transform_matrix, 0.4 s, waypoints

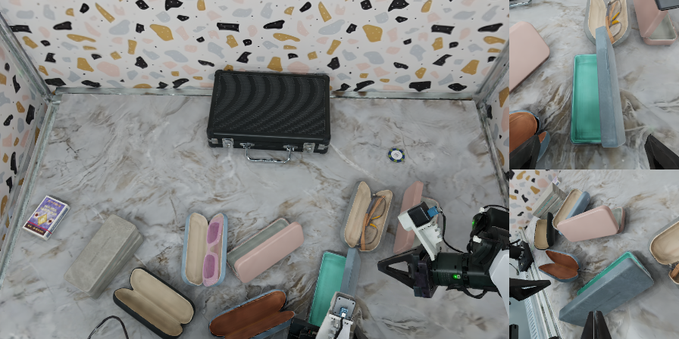R 242 -236 147, 20 82 -54, 59 -54 -60, 0. L 146 -138 103, 74 -21 -63, -28 -96 -1, 91. Camera -12 -9 933, 50 2 -87, 3 -100 0
right matrix: 0.785 0.586 0.199 0.242 0.196 -0.541 0.818 -0.236 0.587 -0.603 -0.540 0.147; gripper: 0.000
left matrix: 0.604 -0.285 0.744 0.146 -0.187 -0.959 -0.215 -0.138 0.774 -0.010 -0.633 0.103; gripper: 0.091

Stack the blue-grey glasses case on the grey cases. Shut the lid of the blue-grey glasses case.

right matrix: 0.784 0.588 0.201 0.242 0.195 -0.541 0.818 -0.236 0.590 -0.602 -0.538 0.148
left matrix: 0.557 -0.248 0.793 0.155 -0.158 -0.968 -0.192 -0.138 0.816 -0.019 -0.578 0.101
